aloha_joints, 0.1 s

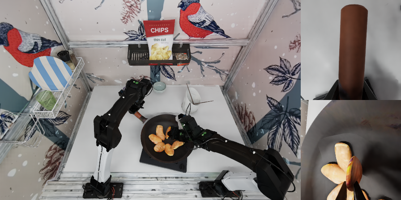R joints 39 75 42 -13 -9 48, 263 -59 119, 43 57 -70, 7 -80 -60, 9. L joints -28 122 127 -91 -20 -81, 391 162 182, 19 29 -94, 80 -60 -2, 31. Camera -119 51 884, 64 0 -77, -1 -100 -1
[-0.490, 2.133, 2.208, -1.594, -0.356, -1.408, 0.35, 0.684, 1.307, 0.741, -0.224, -0.165, 0.832, 0.10]

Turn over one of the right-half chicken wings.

[-0.490, 2.133, 2.208, -1.594, -0.356, -1.408, 0.27, 0.683, 1.320, 0.730, -0.204, -0.155, 0.825, 0.04]
